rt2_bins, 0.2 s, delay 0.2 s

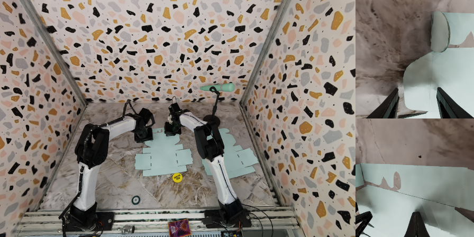R 461 -28 15, 11 45 -89, 9 -89 -44, 0. L 416 94 18, 16 -12 -98, 13 -98 15, 50. Camera -142 -67 858, 66 -3 -75, -2 -100 1

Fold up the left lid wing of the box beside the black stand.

0 128 128 128 128 128 128 255 129 123 129 128 128 128 117
